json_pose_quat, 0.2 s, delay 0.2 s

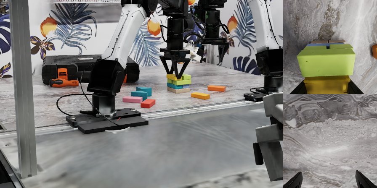R 363 -312 83, 0 0 -100, -24 -97 0, 81. L 240 -65 65, -1 1 -100, -100 -1 1, 58. Camera -1104 759 360, 87 -45 -23, -46 -89 0
{"right": {"position": [0.363, -0.312, 0.083], "rotation": [0.001, 0.992, -0.123, 0.000], "gripper": 0.081}, "left": {"position": [0.240, -0.065, 0.065], "rotation": [0.001, -0.710, 0.704, 0.008], "gripper": 0.058}}

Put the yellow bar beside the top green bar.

{"left": {"position": [0.240, -0.070, 0.066], "rotation": [0.000, -0.711, 0.704, 0.001], "gripper": 0.051}}
